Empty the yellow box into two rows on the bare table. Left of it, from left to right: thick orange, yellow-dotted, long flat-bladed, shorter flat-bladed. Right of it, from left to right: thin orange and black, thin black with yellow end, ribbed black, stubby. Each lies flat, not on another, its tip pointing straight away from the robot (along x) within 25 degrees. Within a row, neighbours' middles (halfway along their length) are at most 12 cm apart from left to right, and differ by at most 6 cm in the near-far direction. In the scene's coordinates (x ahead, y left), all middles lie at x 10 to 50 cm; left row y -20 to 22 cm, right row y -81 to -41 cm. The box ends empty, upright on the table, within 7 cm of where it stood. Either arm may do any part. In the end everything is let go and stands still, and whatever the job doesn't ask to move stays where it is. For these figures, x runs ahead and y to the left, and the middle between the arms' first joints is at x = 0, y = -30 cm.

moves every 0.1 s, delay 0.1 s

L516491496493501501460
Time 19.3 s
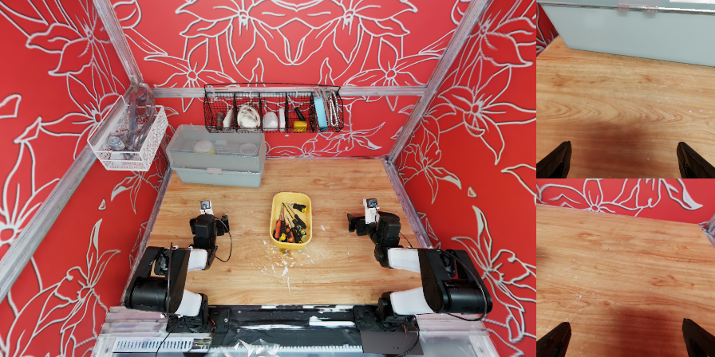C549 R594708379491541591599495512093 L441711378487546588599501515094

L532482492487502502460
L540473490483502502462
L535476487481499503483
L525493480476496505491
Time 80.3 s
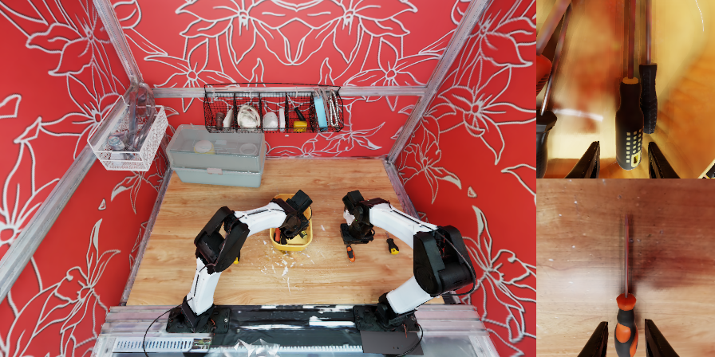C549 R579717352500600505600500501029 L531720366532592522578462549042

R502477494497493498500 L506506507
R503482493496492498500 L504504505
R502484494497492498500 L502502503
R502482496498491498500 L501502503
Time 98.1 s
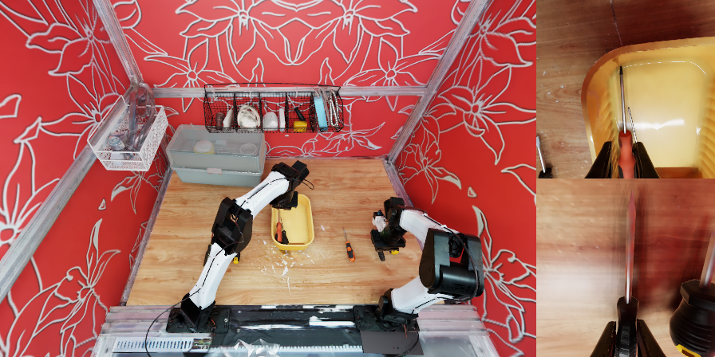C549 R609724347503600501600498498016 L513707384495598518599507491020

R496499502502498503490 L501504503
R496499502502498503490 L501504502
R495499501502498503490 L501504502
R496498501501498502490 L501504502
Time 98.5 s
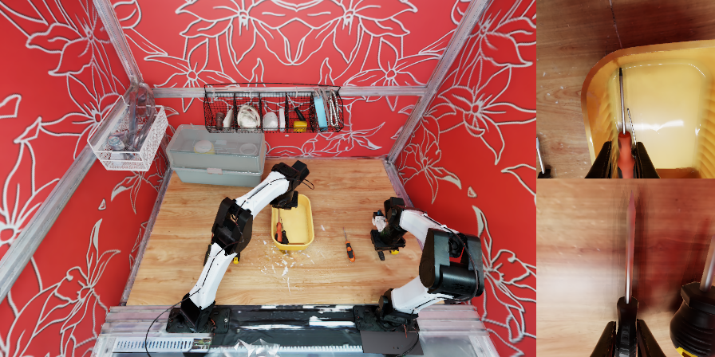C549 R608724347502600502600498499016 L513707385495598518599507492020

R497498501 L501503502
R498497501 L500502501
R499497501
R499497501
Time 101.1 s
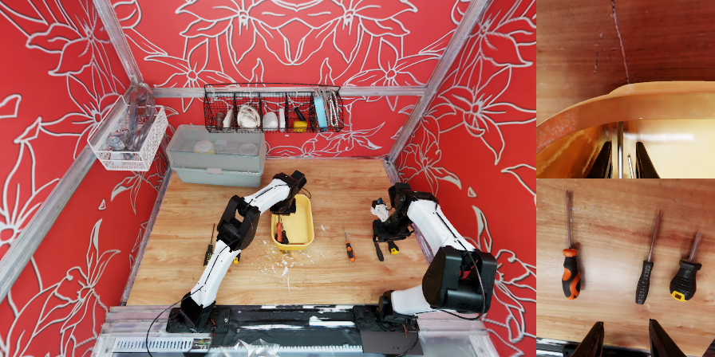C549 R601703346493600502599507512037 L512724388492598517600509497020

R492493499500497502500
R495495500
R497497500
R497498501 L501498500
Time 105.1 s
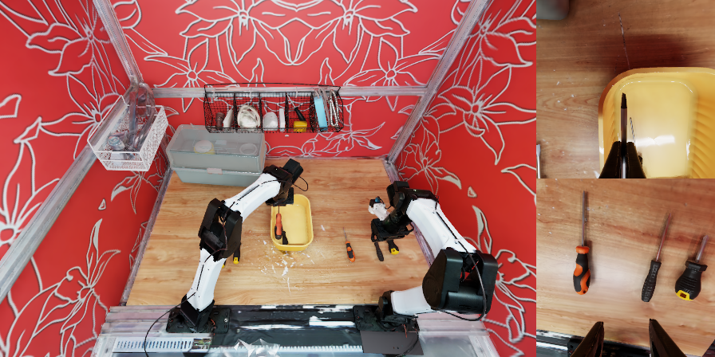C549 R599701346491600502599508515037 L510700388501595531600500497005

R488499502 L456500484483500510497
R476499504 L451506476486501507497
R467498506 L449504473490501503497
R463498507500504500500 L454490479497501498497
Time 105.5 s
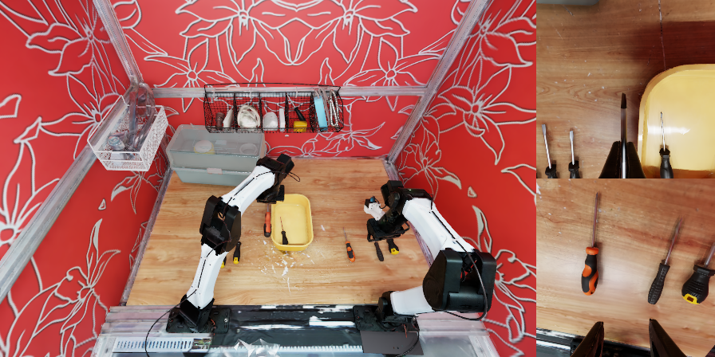C549 R594701346491600501598509519037 L497703386490598516599510499005

R461498509500506500500 L461478489503502493497
R459498509501507500500 L464478493506502492497
R473498508501508500500 L478483497505502493497
R473498509501508500500 L478488497504502494497
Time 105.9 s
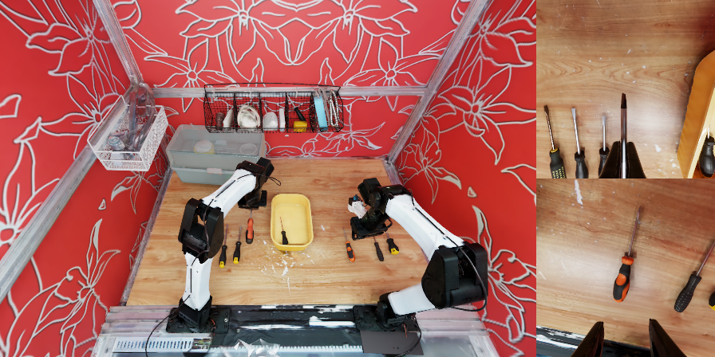C549 R580700348491600500597509521037 L481702380490599513599510500005

R470498511501508500500 L476490496503503494497
R461498512501506500500 L467491491503502494497
R472499509502506500500 L474487494503502495497
R472498509502507500500 L475485496504502495497
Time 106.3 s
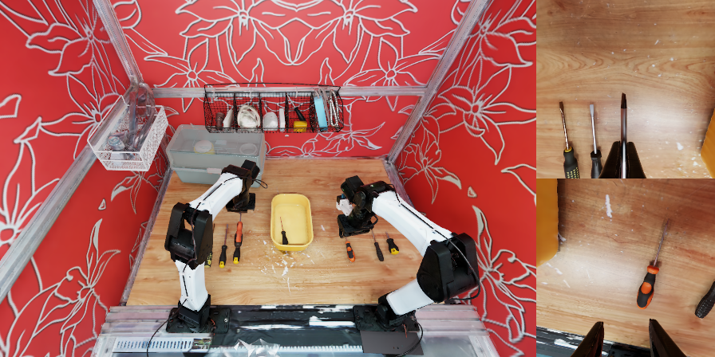C549 R569700350491600500598509520037 L470703377492599513600508501005

R469498510502507500500 L475487496504503495497
R460497513502506499500 L467491490503503495497
R472499509502505499500 L474490493503502495497
R474499509502506499500 L475490495504502495497
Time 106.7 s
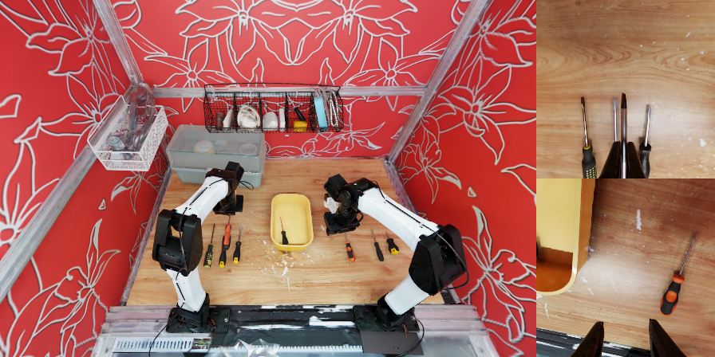C549 R557699352490600500598510519037 L460703374493599513600507502005

R472499509501507499500 L475493495504503495497
R462498512501506499500 L469496491504503495497
R472500508501505499500 L476494494503502496497
R475500507501505498500 L478498497504503496497
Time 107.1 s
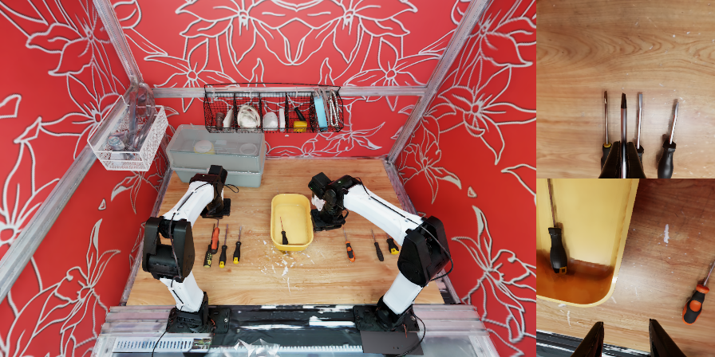C549 R546698354489599501598510518037 L449704371495599513600505504005

R473499507501506498500 L478503497505504495497
R464498511501505498500 L472510493504504495497
R474500507501504498500 L479504497504503496497
R476502506500505497500 L482505501506504496497
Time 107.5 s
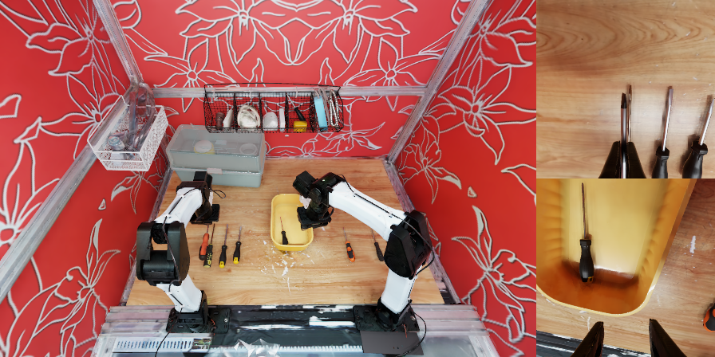C549 R534697356489599501598511518037 L439709367496599511600503504005

R476503506500506497500 L483508503507504496497
R470503510501505497500 L479513500506503496497
R475504506500504497500 L481508501505502497497
R487510503500504497500 L489507506506504498497
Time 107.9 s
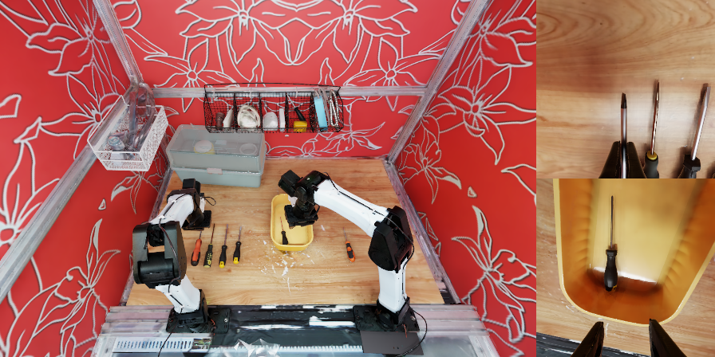C549 R524698358488599501598511517037 L432715364498599512600502504005

R496515503500505497500 L496508508506504498497
R498518503501504497500 L498511507505503497497
R497520503501503497500 L498510506504502497497
R498521503501503497500 L498509506503502497497
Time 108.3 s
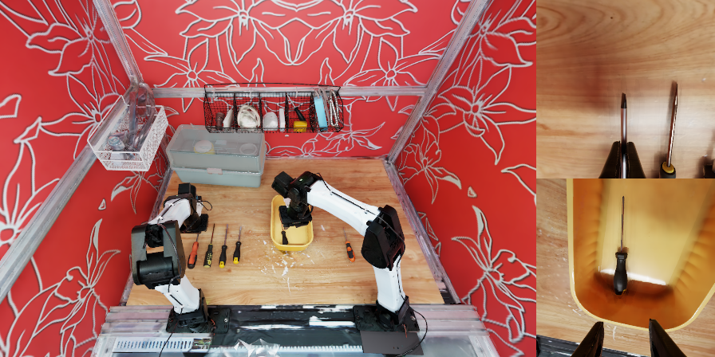C549 R520700358489599500598511515037 L429719364498599514600502502005

R498519504501503497500 L499507506503502497497
R499517505501503498500 L499506506503502497497
R499517505502503498500 L499506505503501497497
R499516504502503498500 L499506505502501498497
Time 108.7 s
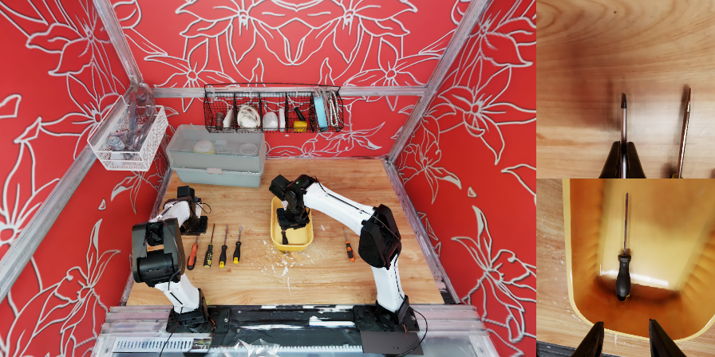C549 R519703358489599500598510515037 L428723364498599515600502502005

R500516503501502497500 L500505504502501498497
R501513503501502497500 L501502505502501497497
R502511504501502497500 L501499504502501497497
R503508504502503498500 L501498504502501497497
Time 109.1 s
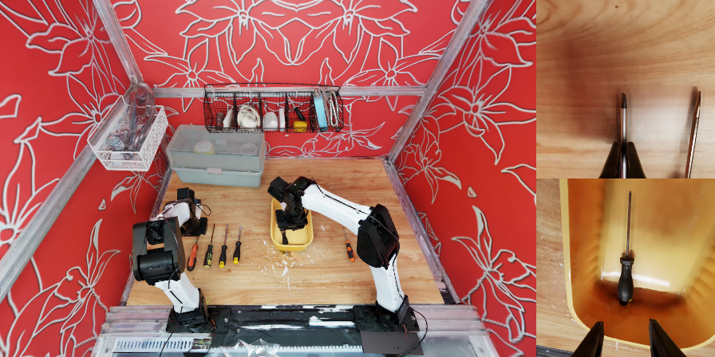C549 R518705358490599500598510515037 L427725364498599515600502501005

R503507504502503498500 L502498504502501497497
R503507504502503498500 L503498504501501497497
R504507503502502498500 L503498503
R504506502501502498500 L502498503
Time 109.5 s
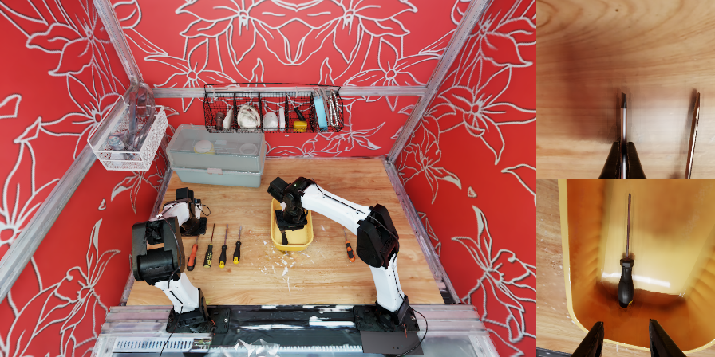C549 R518706358490599500599510514037 L427725365499599516600501501005

R503504502 L501497503
R501501502 L501497503
L500497503
L500498503
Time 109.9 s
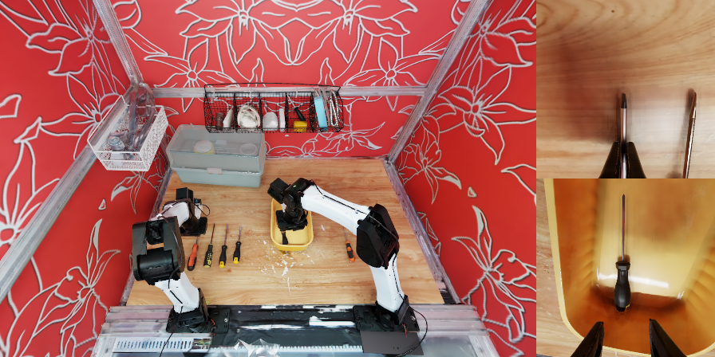C549 R518707359491600501599509513037 L428725365501599516600499500005

L499498502
L499499501
hold
hold
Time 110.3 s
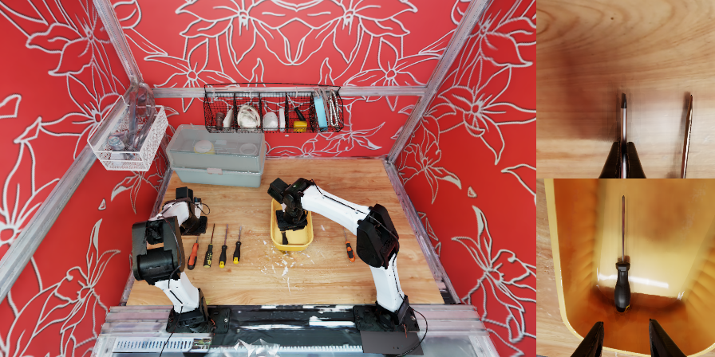C549 R518707359491600502599509512037 L428724366501599517600499500005

hold
R498515497500501500500 L499500500500500501537
R495529496500502500500 L499500500500500501537
R494537496 L499487500500500501525
R491536500 L499473500
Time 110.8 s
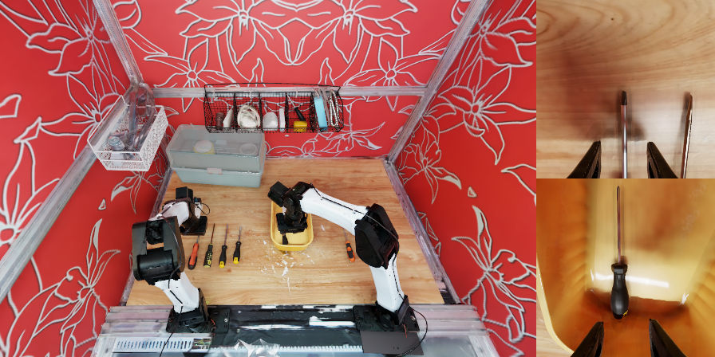C549 R519713357493600500599507511037 L428724366501599517600499500040

R489528504503501502500 L500460497
R490521506503501503500 L500455492
R491515506503500503500 L501458487
R493509504502500502500 L501468481
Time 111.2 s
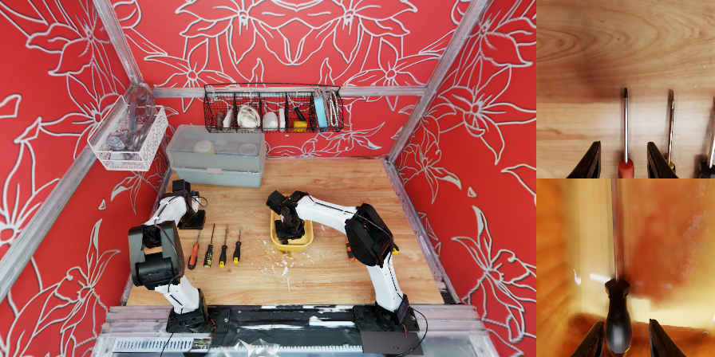C549 R518723357493600500599507510037 L427713367501598519600499500040

R494504503 L501478478
R495501502 L501483478
R496500502 L500485482
R496499501 L500487486
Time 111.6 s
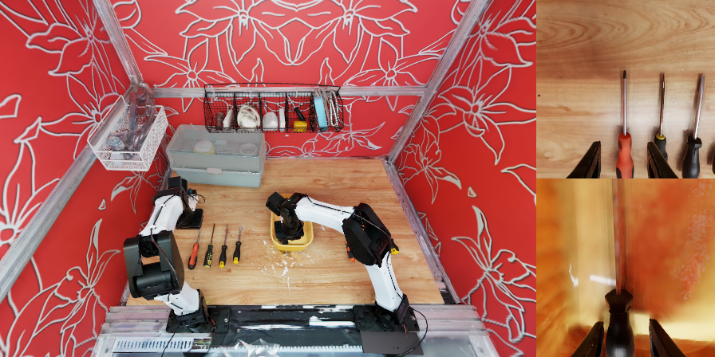C549 R518725358493600501599507510037 L428707362501599517600499501040

R496499501 L499488489
R496499501 L499488490
R497499501 L499487491
R497499502 L499487492
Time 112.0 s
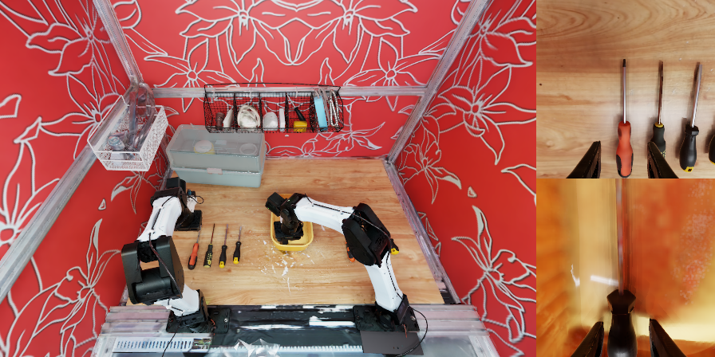C549 R517725357492600501599507510037 L428704359501599515600499501040

R498498503 L499488493
R498498503 L499491495
R498498502 L499493497
L499495498
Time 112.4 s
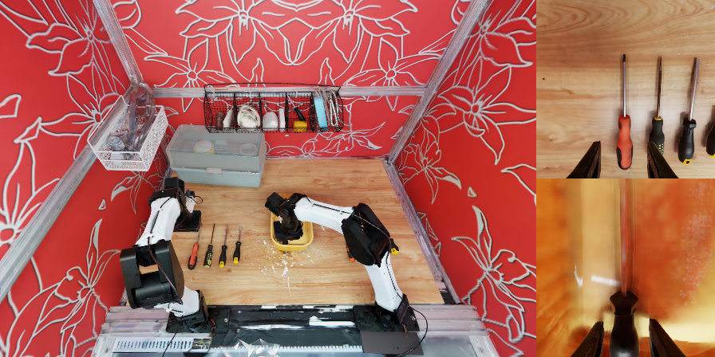C549 R517725358492600501599508510037 L428703358501599515600499501040

L499495499
L499495499
L499497499
hold
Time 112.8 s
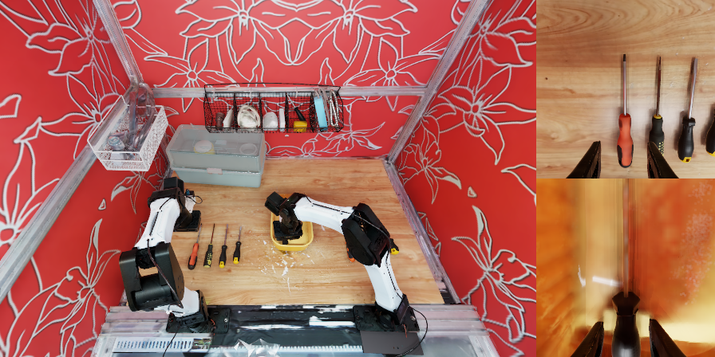C549 R516725358492600501599508510037 L428701357501599517600499500040

hold
hold
hold
R500500500500500500463
R500500500500500500463
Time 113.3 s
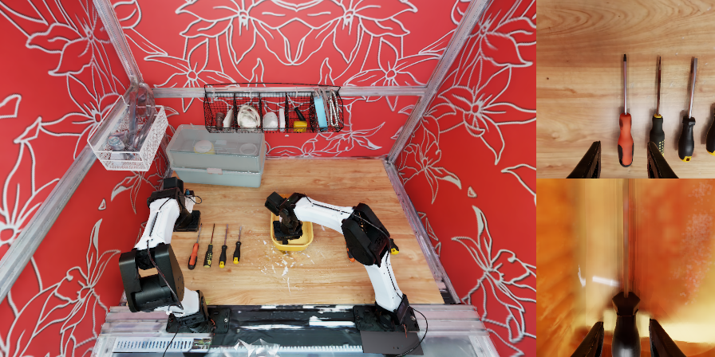C549 R516725358492600501599508510029 L428701357501599517600499500040

R500500500500500500479
R500500500500500500479
R500500500500500500479
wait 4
R500484501
R499468503
R500448503
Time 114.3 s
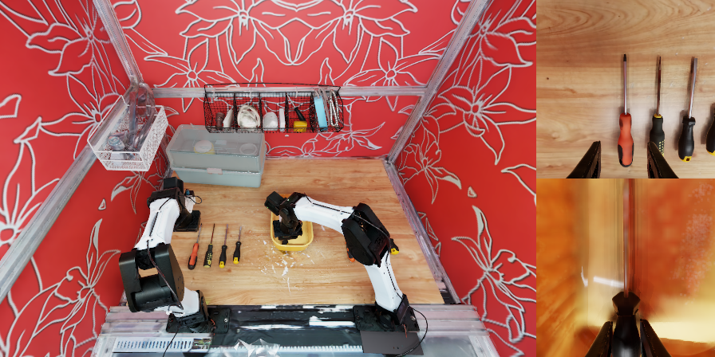C549 R516723359491600502599509510022 L428701357501599517600499500040

R504437499
R522438492
R539441487497500497490
R552458483497500496490
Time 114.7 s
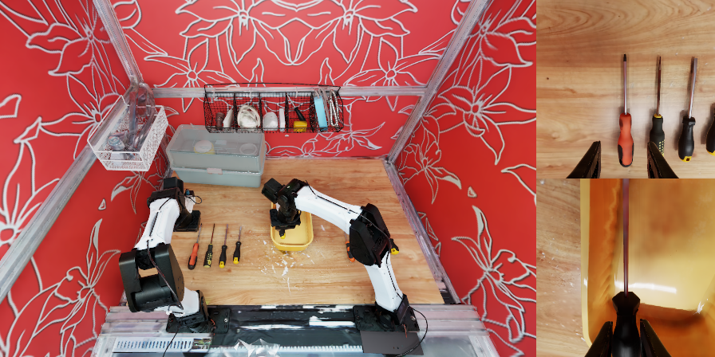C549 R514707361489599504599510511022 L428701357501599517600499500040

R558471485498501497490
R558486485498500497490
R556496485498500497490
R552497488
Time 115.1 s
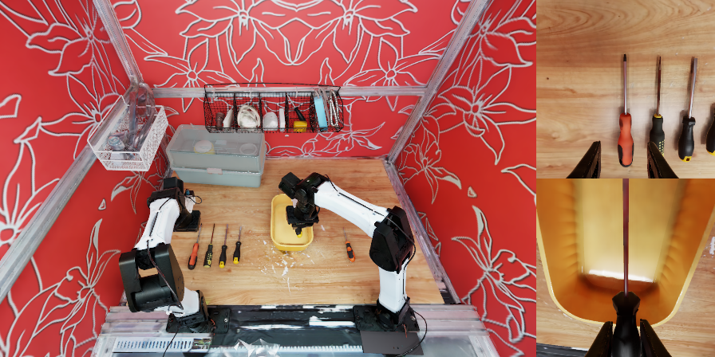C549 R529700357492600502599508507022 L428701357501599517600499500040

R549496490501499499490
R547494492503499500490
R547494493503499500490
R547495492
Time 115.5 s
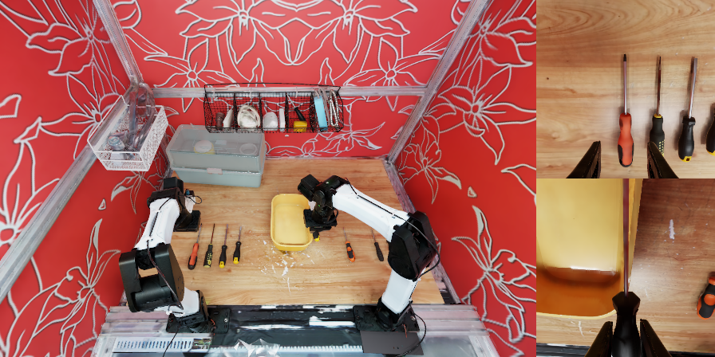C549 R545700354495600500600505505022 L428701357501599517600499500040

R548496492502499499490
R547498491
R547498490502498499490
R547499490502498499490
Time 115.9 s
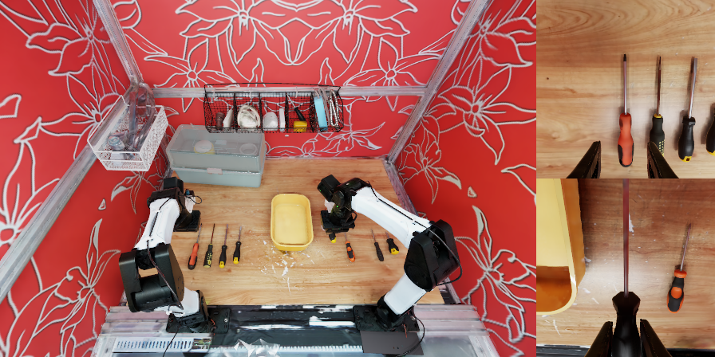C549 R559700352497600501600503502022 L428701357501599517600499500040

R547499490502498499490
R546499489501498499490
R545506489
R543512488501497499490
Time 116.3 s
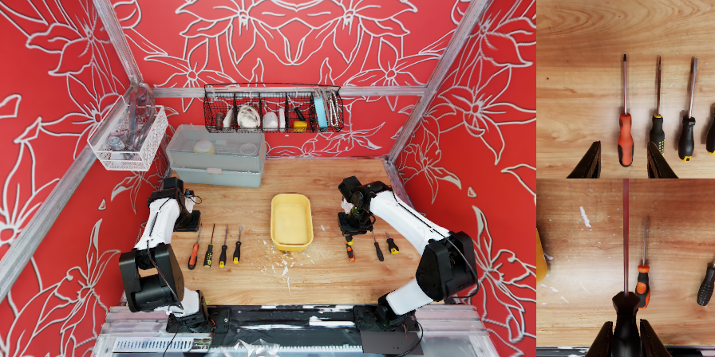C549 R574700351498600502600502499022 L428701357501599517600499500040

R541517488501497498490
R533525490501497499490
R527530494502496499490
R521532496503496500490
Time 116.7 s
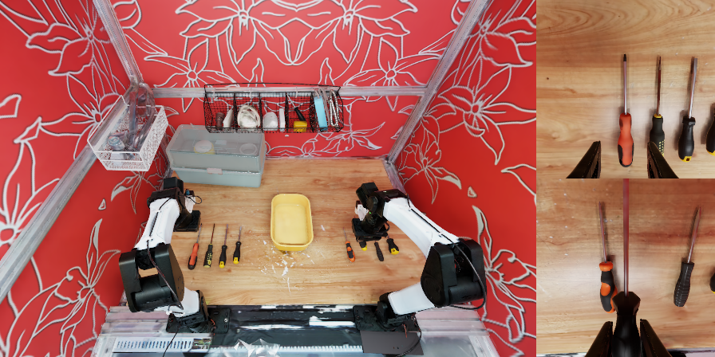C549 R587707347500600500600500497022 L428701357501599517600499500040

R515524499504496501490
R509520502504497501490
R506518502504497501490
R504520500502497501490
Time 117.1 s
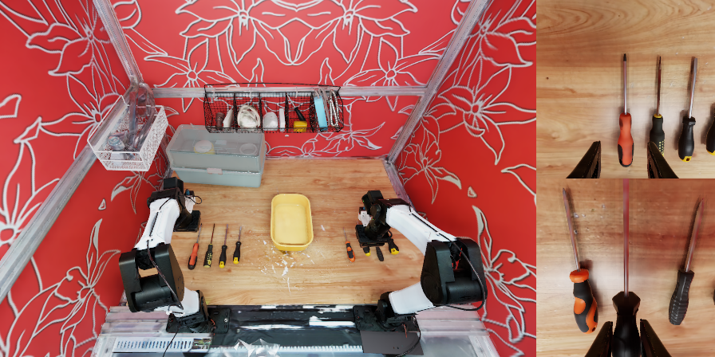C549 R591715347500600501600500499022 L428701357501599517600499500040

R505520497
R504517497
R503514497
R503512497
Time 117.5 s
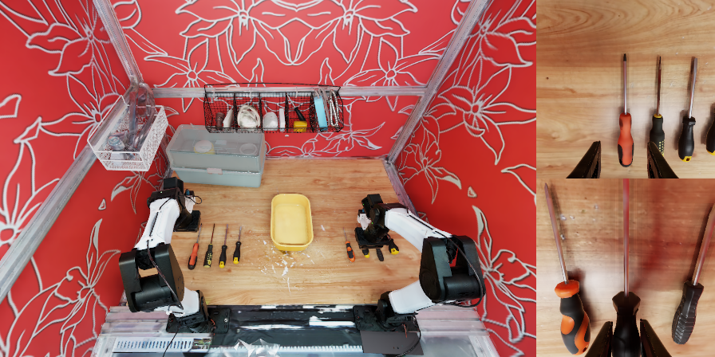C549 R592720347500600502600500500022 L428701357501599517600499500040

R503512496
R504512495
R503511494
R503508494
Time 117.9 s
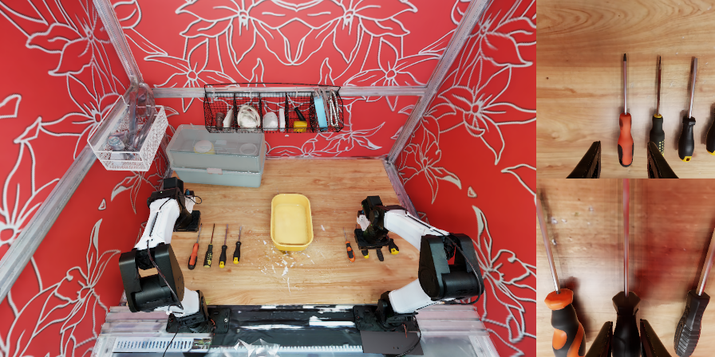C549 R593723348500600503600500500022 L428701357501599517600499500040

R502506494
R502504494
R501504493
R501504492
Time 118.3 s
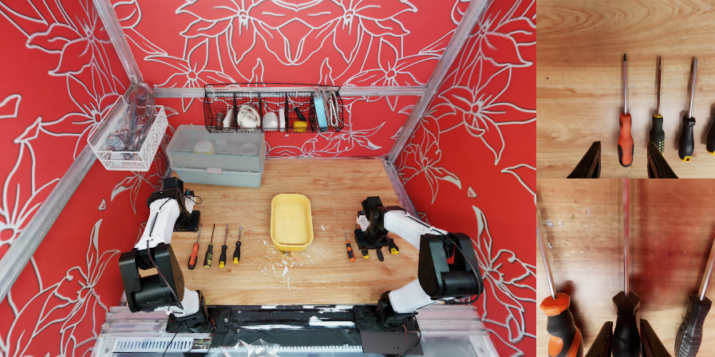C549 R593724348500600504600500500022 L428701357501599517600499500040

R502504492
R501503494
R500501497
hold
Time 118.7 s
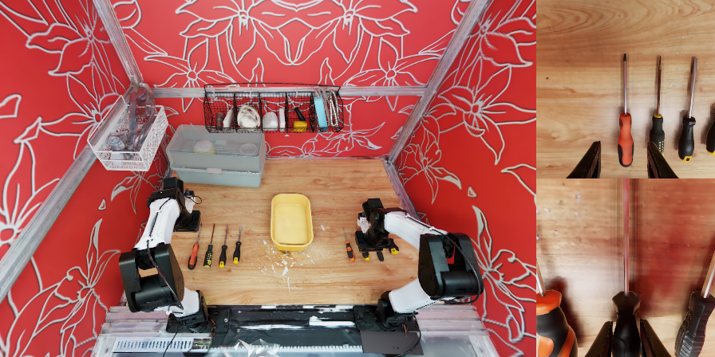C549 R594725346500600502600500500022 L428701357501599517600499500040

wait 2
R500498501
R500498501
R500498501501501500519
R500498501501501500519
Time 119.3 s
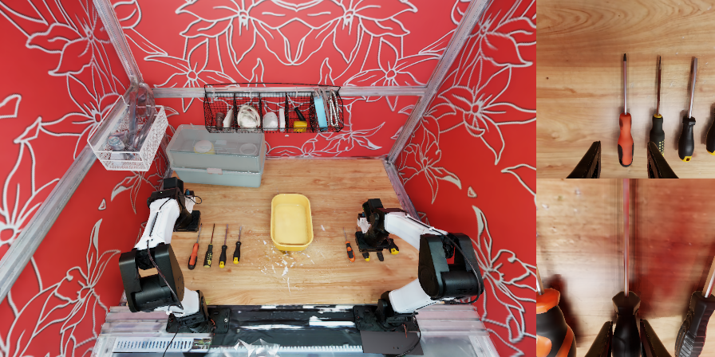C549 R594725346500600502600500501022 L428701357501599517600499500040

R499499500501501500516
hold
hold
hold
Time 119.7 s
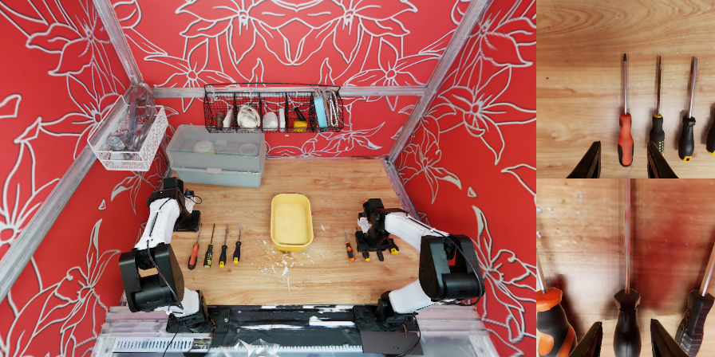C549 R594724346500600503600500501039 L428701357501599517600499500040

R499489500
R500477500
R500460500
R500448501
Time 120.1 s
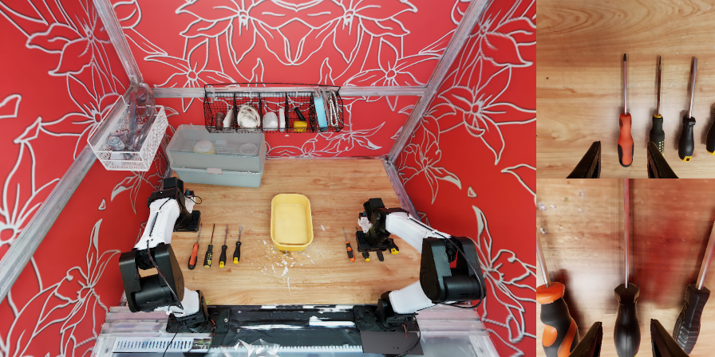C549 R594722346500600503600500501039 L428701357501599517600499500040

R499443496
R500443487496500500500
R500462484494500500500
R500480485494500500500
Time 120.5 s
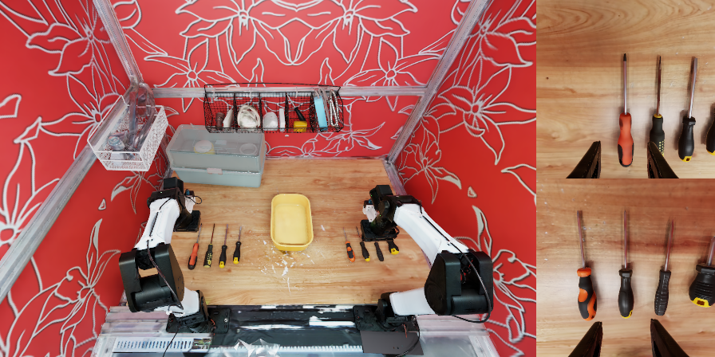C549 R593704348500600508600500501039 L428701357501599517600499500040

R500495487494500500500
R500498491495500500500
R500498495497500500500
R500497497
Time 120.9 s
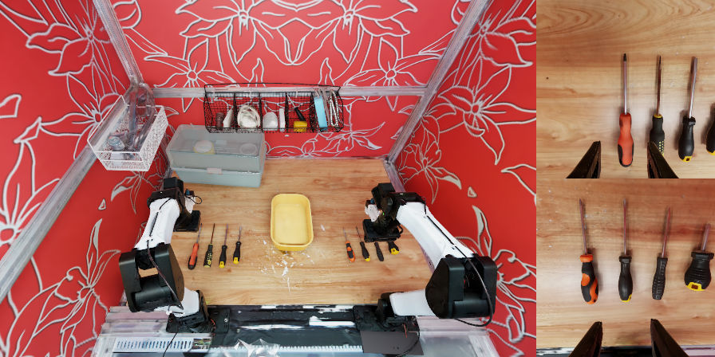C549 R594702345500600504600500501039 L428701357501599517600499500040

R500497499
R500497501
R500498502
hold
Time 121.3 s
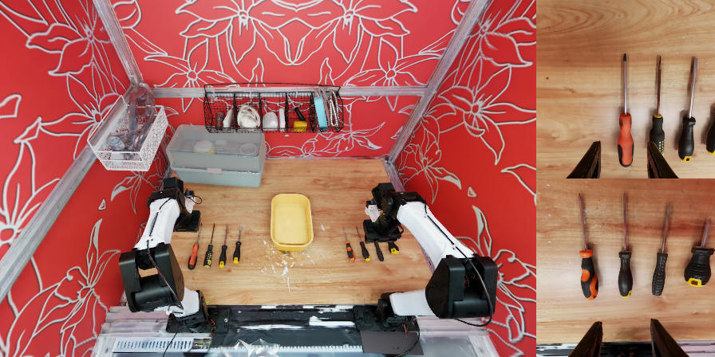C549 R594701345500600503600500501039 L428701357501599517600499500040

hold
hold
hold
hold
hold
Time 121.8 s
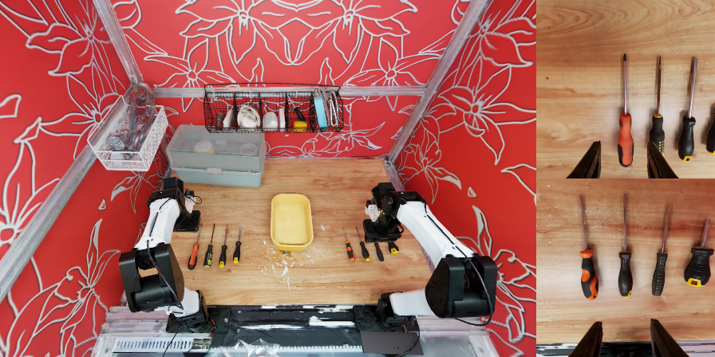C549 R594701345500600503600500501039 L428701357501599517600499500040

hold
hold
hold
hold
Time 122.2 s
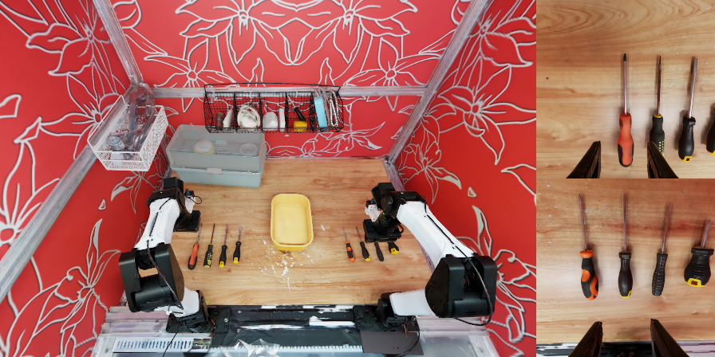C549 R594701345500600503600500501039 L428701357501599517600499500040

hold
hold
hold
hold
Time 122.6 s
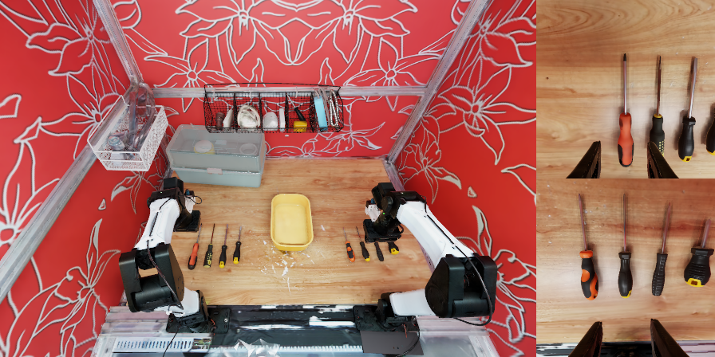C549 R594701345500600503600500501039 L428701357501599517600499500040

hold
hold
hold
hold
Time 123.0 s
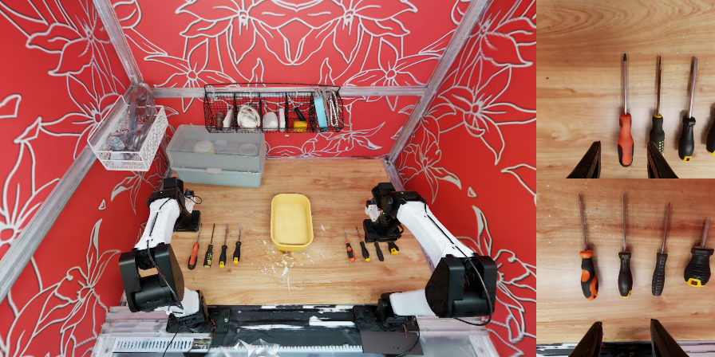C549 R594701345500600503600500501039 L428701357501599517600499500040

done
